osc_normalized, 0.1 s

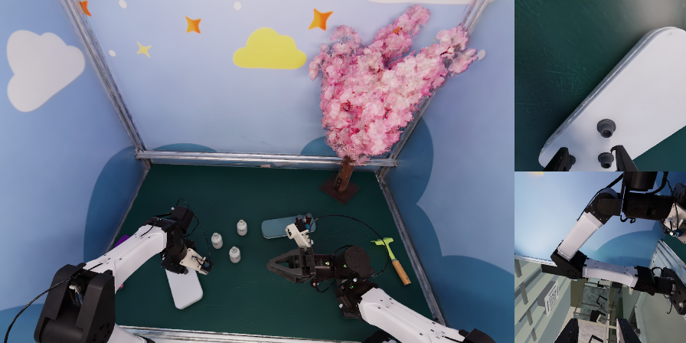R 173 -42 279, 0 99 12, 14 12 -98, 31. L 261 241 65, 3 -1 -100, -94 35 -3, 39. Camera -56 -1 860, 68 0 -73, -1 -100 0

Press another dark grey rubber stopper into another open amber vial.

[0.000, 0.000, 0.000, 0.000, 0.000, 0.000, 0.31, -0.004, -0.001, -0.002, 0.000, 0.000, 0.000, 0.14]
